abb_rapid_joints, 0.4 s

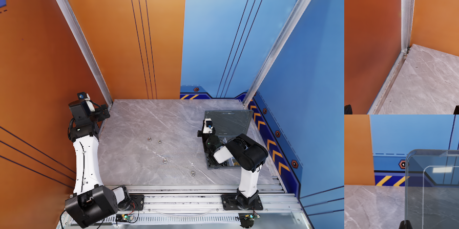R joints 32 111 33 85 31 -4, 417 -147 161, 100 2 8, 1 -100 2, 2. L joints 23 70 72 -27 1 1, 359 455 338, 84 34 -43, 38 -93 -1, 95. Camera -123 56 875, 65 0 -76, 0 -100 0
T_ROB_R: MoveAbsJ [31.6,111.5,32.5,84.7,31.0,-3.8], vmax, fine, tool0;
T_ROB_R: g_MoveTo 2.0;
T_ROB_L: MoveAbsJ [23.4,70.1,72.2,-27.0,1.3,0.5], vmax, fine, tool0;
T_ROB_L: g_MoveTo 95.2;

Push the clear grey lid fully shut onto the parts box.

T_ROB_R: MoveAbsJ [31.5,111.3,32.6,84.9,31.0,-4.4], vmax, fine, tool0;
T_ROB_R: g_MoveTo 19.8;
